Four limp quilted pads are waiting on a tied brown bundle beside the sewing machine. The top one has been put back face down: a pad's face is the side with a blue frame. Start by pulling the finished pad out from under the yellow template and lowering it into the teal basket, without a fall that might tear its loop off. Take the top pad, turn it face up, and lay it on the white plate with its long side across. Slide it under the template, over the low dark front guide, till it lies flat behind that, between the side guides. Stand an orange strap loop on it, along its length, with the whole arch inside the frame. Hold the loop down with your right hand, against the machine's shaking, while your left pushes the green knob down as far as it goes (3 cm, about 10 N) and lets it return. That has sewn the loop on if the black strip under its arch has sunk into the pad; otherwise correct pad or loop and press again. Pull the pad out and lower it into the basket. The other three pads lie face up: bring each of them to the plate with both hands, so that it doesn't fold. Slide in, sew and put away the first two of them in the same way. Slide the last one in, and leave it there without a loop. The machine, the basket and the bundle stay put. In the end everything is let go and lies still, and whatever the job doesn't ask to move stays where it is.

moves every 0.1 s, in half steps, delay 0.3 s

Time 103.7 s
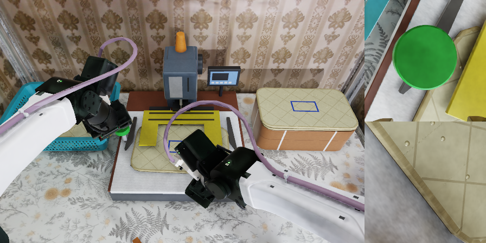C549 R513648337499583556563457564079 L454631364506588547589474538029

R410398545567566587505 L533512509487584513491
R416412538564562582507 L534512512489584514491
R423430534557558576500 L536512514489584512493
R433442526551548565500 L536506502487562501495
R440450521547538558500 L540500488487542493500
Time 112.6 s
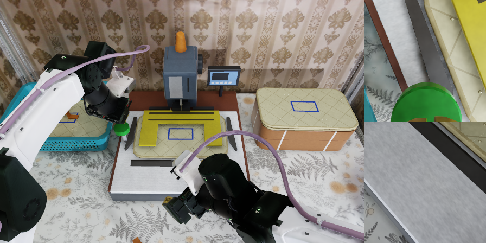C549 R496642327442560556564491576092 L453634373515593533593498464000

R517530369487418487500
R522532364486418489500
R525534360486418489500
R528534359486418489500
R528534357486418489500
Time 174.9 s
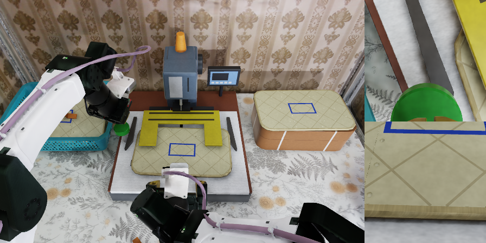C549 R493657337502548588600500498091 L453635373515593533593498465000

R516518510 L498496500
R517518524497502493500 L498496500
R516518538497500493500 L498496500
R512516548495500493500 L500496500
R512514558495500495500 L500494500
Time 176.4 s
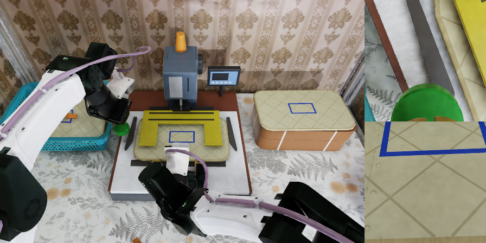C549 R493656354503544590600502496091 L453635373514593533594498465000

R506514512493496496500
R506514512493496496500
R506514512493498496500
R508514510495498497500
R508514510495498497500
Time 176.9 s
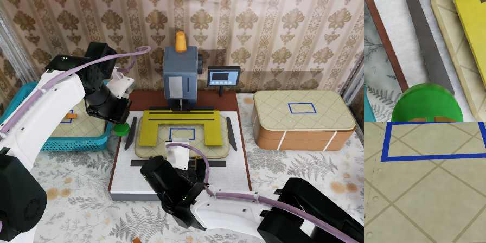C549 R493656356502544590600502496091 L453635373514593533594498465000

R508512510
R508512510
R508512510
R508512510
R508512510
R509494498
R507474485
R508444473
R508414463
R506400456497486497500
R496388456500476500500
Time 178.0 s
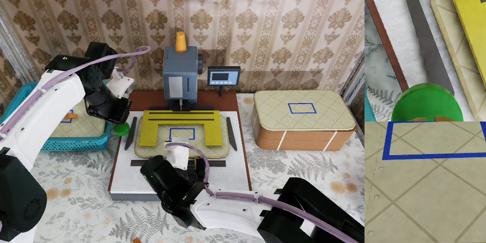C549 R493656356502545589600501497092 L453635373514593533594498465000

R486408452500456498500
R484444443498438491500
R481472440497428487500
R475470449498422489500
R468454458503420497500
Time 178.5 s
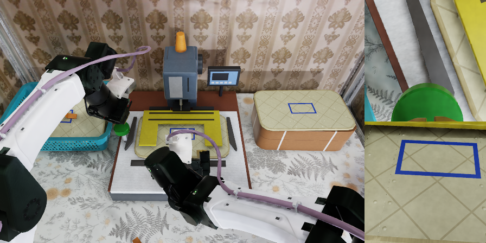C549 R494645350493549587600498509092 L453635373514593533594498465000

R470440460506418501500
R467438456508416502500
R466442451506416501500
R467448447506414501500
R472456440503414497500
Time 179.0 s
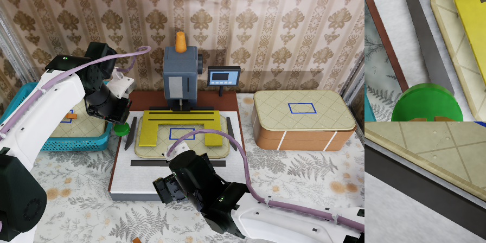C549 R493649341463560571585491552092 L453635373514593533594498465000

R476462435501414494500
R474460433501414496500
R472456432502412498500
R473464430500412498500
R476486423497412493500
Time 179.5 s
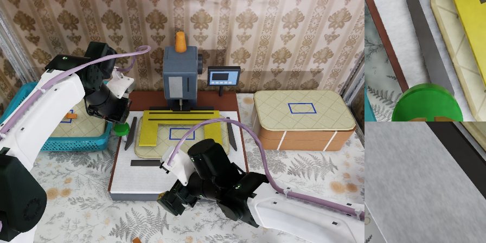C549 R490649334438565544551491586092 L453635373514593533594498465000

R480508416494414490500
R486520409492414490500
R490520408490414490500
R490516408490414490500
R490512406490414492500
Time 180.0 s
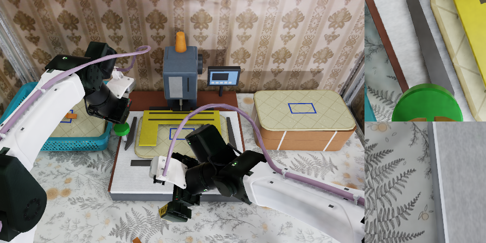C549 R484647325428569509504491599092 L453635373514593533594498465000

R493514396488414491500
R494516388486412489500
R501506406487436493500
R510492428487460495500
R516480446488478499500
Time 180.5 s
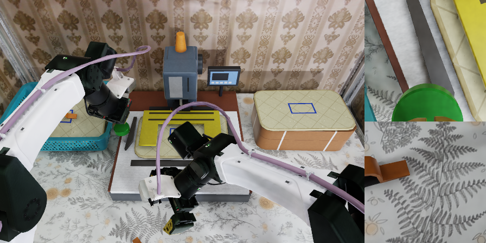C549 R481654316438575475457495590092 L453635373514593533594498465000

R510476463490488500500
R505476468491492502500
R502476472491494502500
R501478476491496502500
R500480482496496501500
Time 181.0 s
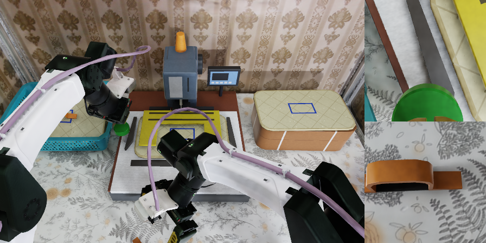C549 R481657309448576462439498580092 L453635373514593533594498465000

R499482487
R497486493
R498488500
R499490504
R499490504
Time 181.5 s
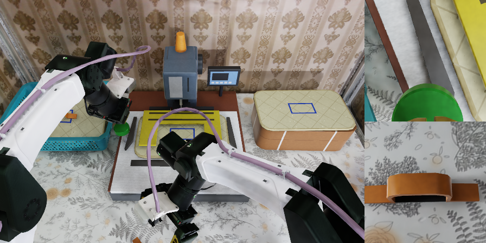C549 R481656305449574457437502578092 L453635373514593533594498465000

R499490504
R499492504
R500496502
hold
hold
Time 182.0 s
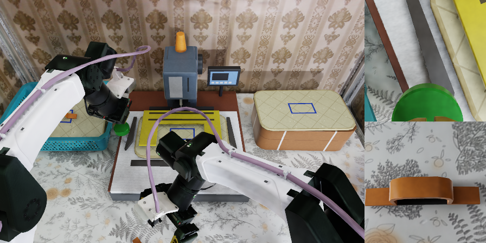C549 R481655305449574457437502578092 L453635373514593533594498465000

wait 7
R485518484
R469534466
R473534467
R471542467
R472542477
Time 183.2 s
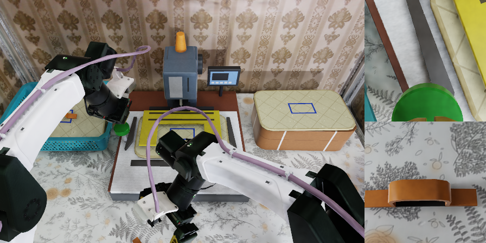C549 R480654304448574457437501578092 L453635373514593533594498465000

R477540485500506500500
R478542487
R483542494
R487546495
R493544496
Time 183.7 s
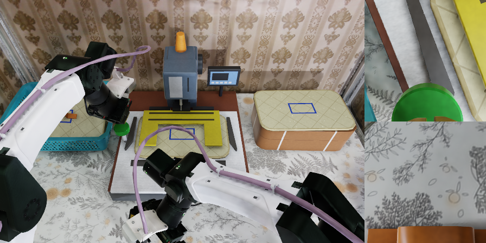C549 R475660297449574456436501577092 L453635373514593533594498465000

R495544497
R497548497
R497552495499502496500
R499556494497502493500
R499560494497502493500
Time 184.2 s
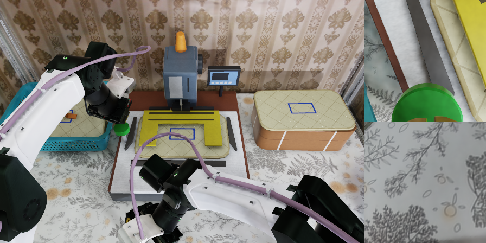C549 R473662296447573457437499577092 L453635373514593533594498465000

R501558496497502493500
R503556497496502491500
R505554497496502491500
R505552495496502491493
R505552495496502491493
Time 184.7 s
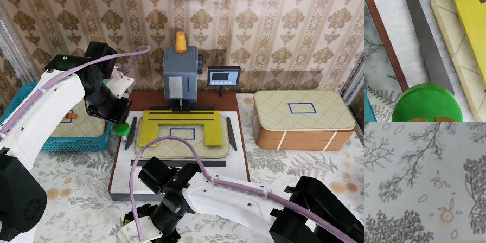C549 R472663296446573458436497577092 L453635373514593533594498465000

R505552495494502490486
R507546495496502491486
R506530499497502493486
R502510500501502496486
R497500503502500500486
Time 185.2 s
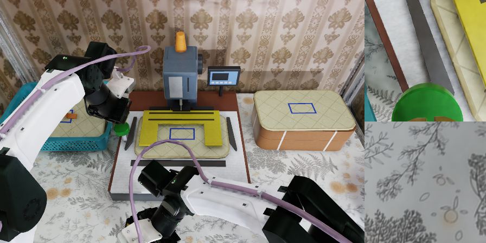C549 R472667295447573457437499577077 L453635373514593533594498465000

R500498502502500500486
R500498502500500500486
R500498502500500500486
R500498500500500500486
R500498502500500500493
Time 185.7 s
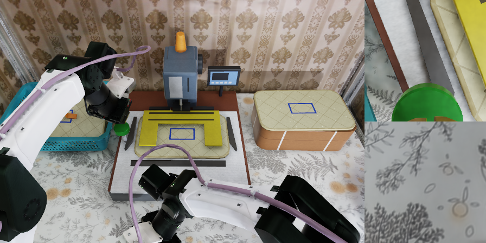C549 R472670295448574457437501578053 L453635373514593533594498465000

R500498502500500500493
R500498502500500500493
hold
hold
hold
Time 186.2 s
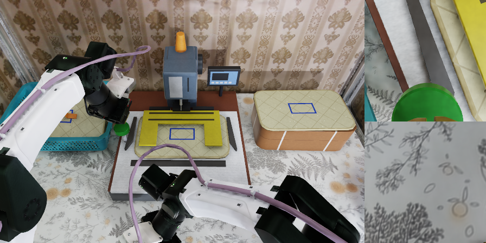C549 R472670295448574457437501578051 L453635373514593533594498465000

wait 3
R499464504
R500430508502502500490
R504412517500518500490
R514404522498532500490
R522404532498552500490
R526408541498566500490
R527424553498576500490
R520430564502580502490
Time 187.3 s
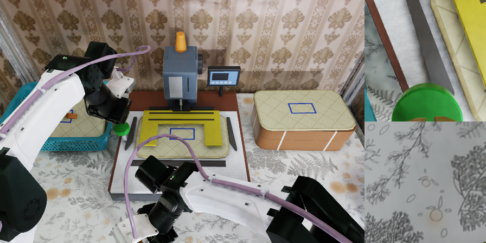C549 R471661297445574462443500582051 L453635373514593533594498465000

R515430569503582505490
R515426571505584505490
R513424577506586508490
R517424580506586508490
R522434585506586508490
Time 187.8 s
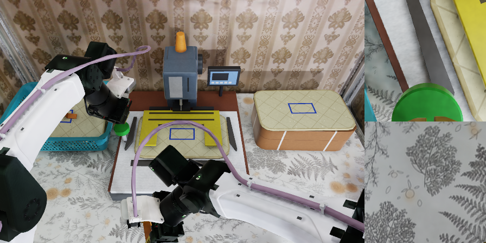C549 R475650304437576485481504598051 L453635373514593533594498465000

R525440588508586508490
R529446597508588508490
R532448606510588508490
R533446616514588511490
R533442628518588512490
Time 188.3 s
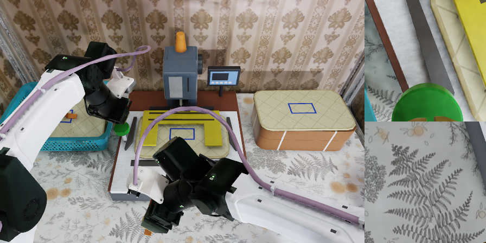C549 R478644315440578515529504596051 L453635373514593533594498465000

R533448635518588512490
R535460635514588509490
R540472630511588507490
R548476624509590504490
R556480617508590502490
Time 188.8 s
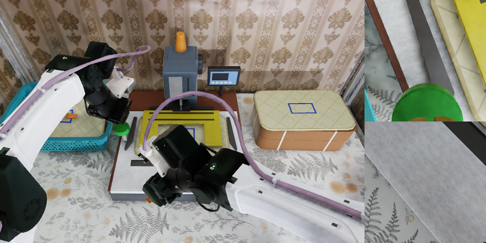C549 R483639332454578543570501572051 L453635373514593533594498465000

R561484612506590499490
R564488609507590497490
R569490604505590497490
R564492570505566495490
R558494535503544495490
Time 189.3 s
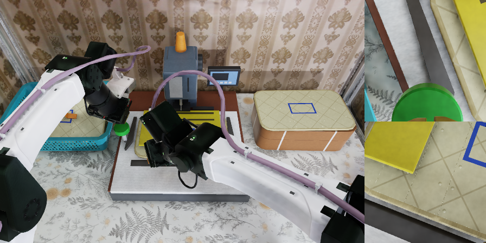C549 R486637353478575562595502531051 L453635373514593533594498465000

R549496509502526492490
R535490508503518495490
R526486512505514495490
R524486514507512495490
R520490513507508497490
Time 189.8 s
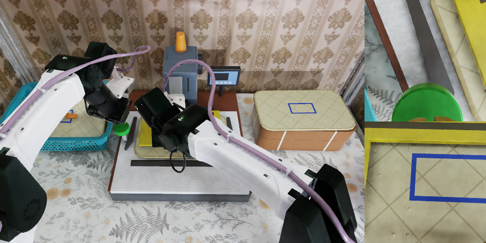C549 R491638362497576565600502503051 L453635373514593533594498465000

R516496510503506497490
R511498507
R503500503
hold
R496500499
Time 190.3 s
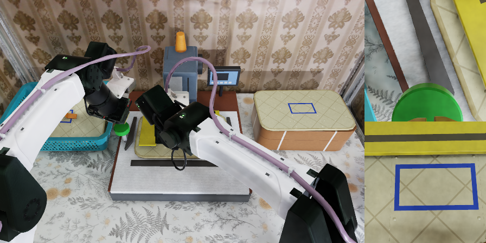C549 R494636364502574567600500497051 L453635373514593533594498465000

R496500499
R496500499
R496500499
R497502497
R497502497
R497502497
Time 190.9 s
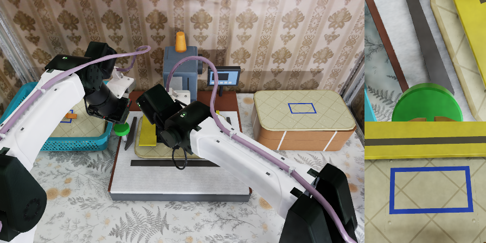C549 R494636364503574567600500496051 L453635373514593533594498465000

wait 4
R503516523
R508530547
R508544563
R511544570
R500526553503494505490
R488514542506492508490
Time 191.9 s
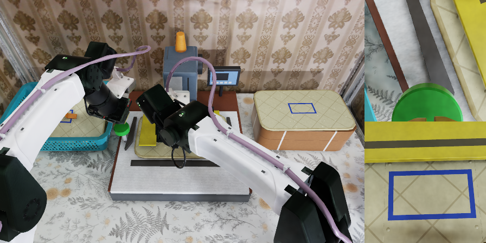C549 R495639367504575566600498495051 L453635373514593533594498465000

R482508535508490510490
R480510534508492510490
R481518531506492508490
R486520528505494507490
R486514524505494507490
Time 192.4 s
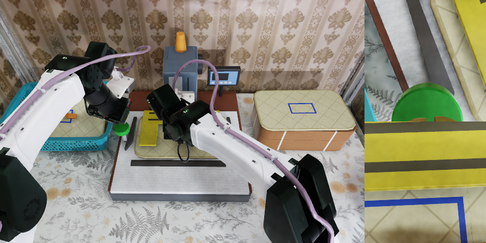C549 R498646375506575565600497494051 L453635373514593533594498465000

R487506522505494507490
R487506520506494508490
R488510518505494507490
R488516516505494507490
R491520512503494505490
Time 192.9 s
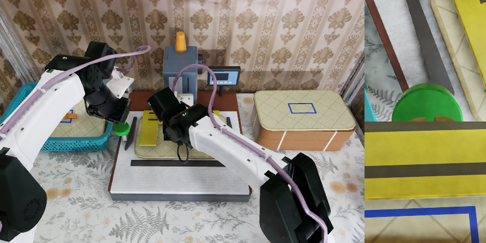C549 R497651377506575565600497495051 L453635373514593533594498465000

R492520508501494504490
R494518507501494504490
R495518505500494502490
R495518505
R495514505
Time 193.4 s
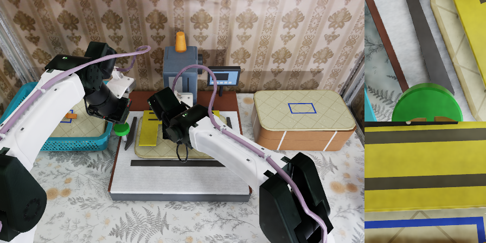C549 R496650378504574567600499495051 L453635373514593533594498465000

R495514505
R497514503
R498514500
R500514498
R501512496
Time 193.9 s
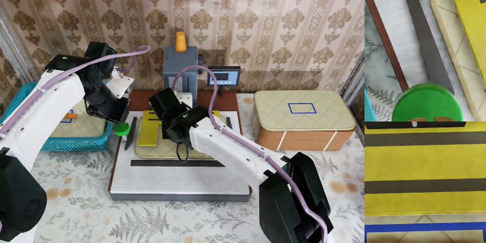C549 R496651379503573568600500497051 L453635373514593533594498465000

R501512496
R501512494
R501512494
R501512494
R501512494
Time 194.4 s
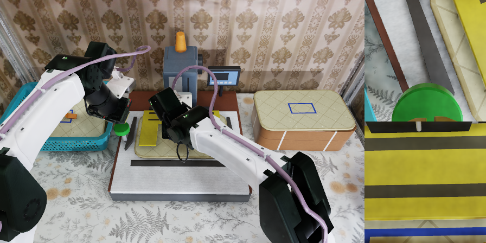C549 R496651380502573568600500497051 L453635373514593533594498465000

R501512494
R501512494 L500520502
R501512494 L499540504
R501512494 L499554506
R501512494 L500556510
R501512494 L500544516507500497500
R501512494 L502546519507500497500
R501512494 L501554521507500497500
R501512494 L501562523
R501512494 L501566525
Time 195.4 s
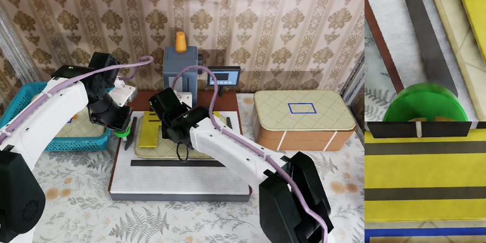C549 R496651380502573568600500497051 L453642372514594531594498465000

R501512494 L502576527
R501512494 L502584529
R501512494 L501590531
R501512494 L501580531
R501512494 L504574530
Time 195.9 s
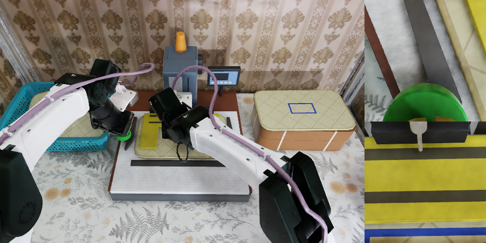C549 R496651380502573568600500497051 L453646372514594532594498465000

R501512494 L504568530
R501512494 L504568530
R501512494 L504568530
R501512494 L503542521
R501512494 L503516513
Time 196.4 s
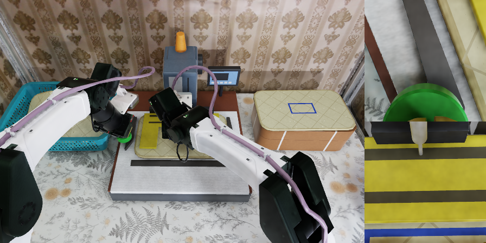C549 R496651380502573568600500497051 L453648372514594532594498465000

R501512494 L503518515
R501512494 L501518515
R501512494 L499522514
R501512494 L501524515
R501512494 L501526515
R501512494 L501526515
R501512494 L499526514
R501512494 L501526515
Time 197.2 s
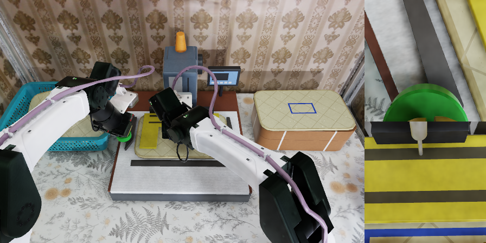C549 R496651380502573568600500497051 L453647372514593533594498465000

R501512494 L501526515
R501512494 L501526515
R501512494 L501526515
R501512494 L501526515
R501512494 L501526515
R501512494 L501500513
R501512494 L502474509
R501512494 L503450507
R501512494 L500436502
R501512494 L496438491494500501500
R501512494 L494442480489500502500
R501512494 L494460456485500503500
R501512494 L492482435481500504500
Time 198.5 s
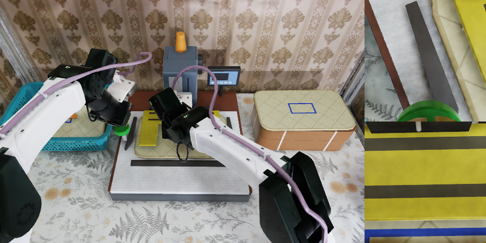C549 R496651380502573568600500497051 L454636375516591539594499465000

R501504494496500499514 L494506437480500506500
R501496494496500499509 L496500452487500503500
R501494494496500499526 L499494467491500502500
R503486497498502500518 L499496475494500501500
R505482497500502500511 L499498477494500501500
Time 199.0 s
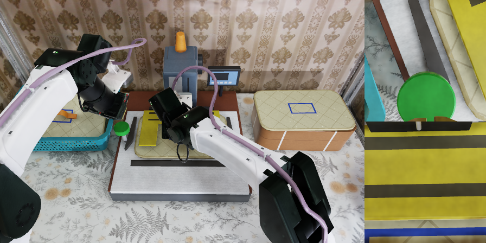C549 R495652380501573568600500498057 L453628371515592536593499464000

R505482497 L499496479
R505482497 L500496482
R505482497 L501498486
R505462489 L502500492
R504440482 L501504496
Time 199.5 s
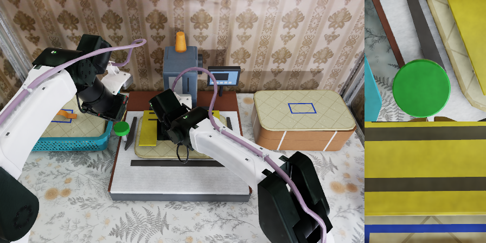C549 R495653379501574567600501498079 L453627369515593534593498464000

R506418464
R506398448
R518382422506502501500
R520374400508500502500
R542388403510492494500
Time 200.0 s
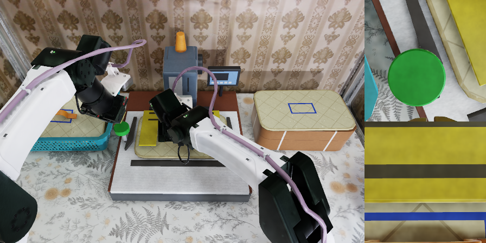C549 R497652377503576564600498498079 L453627367515593533593498464000

R563404420511484486500
R598428454512474474500
R615438483514462464500
R630440507517454461500 L542508497511490498520
R631438517517448461500 L581516494519480496520
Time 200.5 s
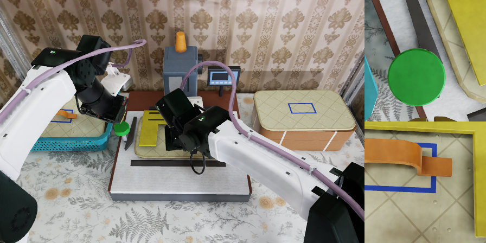C549 R505639360502578562600494504079 L453627367515593533593498464000

R621436519517440461500 L620516494530472494534
R610436523517436461500 L635504512543466491521
R604442531517432461493 L627496527550458489531
R600448539517430459493 L616496532552454487521
R597452553516430456486 L611496533552452487531
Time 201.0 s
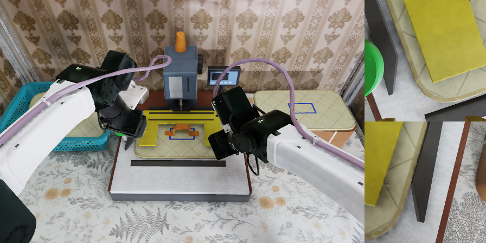C549 R534637359508578562591468528079 L467633360512593535595500469034

R593454560516428454486 L614496532552450487520
R589454569516428454486 L574498535539460490510
R585456577516426454486 L534510538526470494500
R585460587517426453486 L503510542515478497500
R586462591517426453486 L488504544513482499500
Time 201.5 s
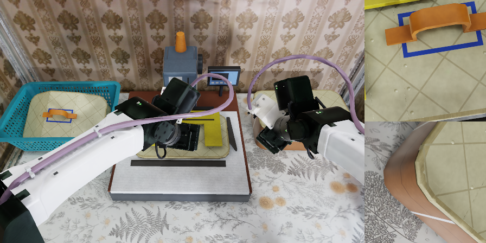C549 R561635366507577564565448555059 L493634357508581559599500486080

R587464589517426453486 L494506538511488498500
R587462589517426451486 L496506534508492500500
R549462566516442465486 L500506529506494499500
R511464541513460478486 L501502521
R483468521510474490486 L504496511
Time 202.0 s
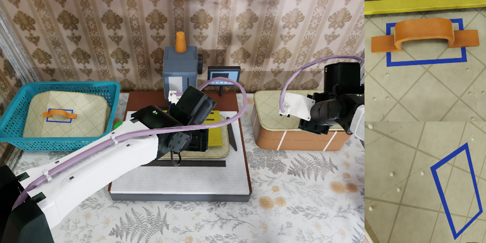C549 R584635379504575566525436572033 L496635359504577564600499495080

R473468519511480496488 L503492505
R476470517511486498491 L502494500
R478470518510490500493
R480472514510492500500
R485478511508496502500
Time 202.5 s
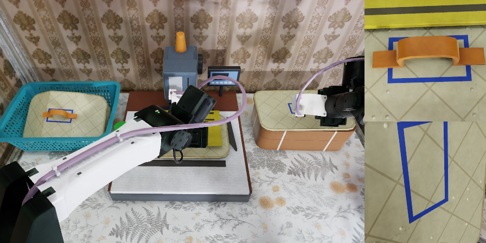C549 R592634384502574567504433574006 L496636362502575566600499497080

R490488508506498501500
R497488505
R501490504
R501492504
R502492502
